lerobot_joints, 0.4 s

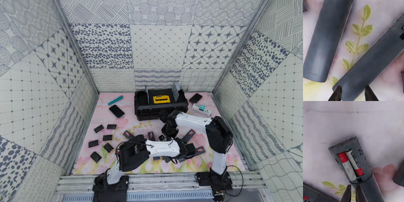R joints 42 111 79 -56 -1 78, 262 -59 48, -1 3 -100, -60 -80 -2, 5. L joints -77 118 85 -62 -23 -107, 149 -33 49, 33 16 -93, 50 -86 3, 30. Camera -112 91 877, 65 -4 -76, -4 -100 2
{"right_j1.pos": 41.9, "right_j2.pos": 110.9, "right_j3.pos": 78.7, "right_j4.pos": -56.4, "right_j5.pos": -0.7, "right_j6.pos": 78.5, "right_grip.pos": 6, "left_j1.pos": -76.7, "left_j2.pos": 117.5, "left_j3.pos": 85.1, "left_j4.pos": -62.4, "left_j5.pos": -23.0, "left_j6.pos": -107.4, "left_grip.pos": 34}

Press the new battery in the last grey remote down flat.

{"right_j1.pos": 41.9, "right_j2.pos": 114.1, "right_j3.pos": 78.8, "right_j4.pos": -54.4, "right_j5.pos": 0.1, "right_j6.pos": 78.1, "right_grip.pos": 5, "left_j1.pos": -76.8, "left_j2.pos": 121.9, "left_j3.pos": 85.2, "left_j4.pos": -61.0, "left_j5.pos": -23.4, "left_j6.pos": -107.6, "left_grip.pos": 32}
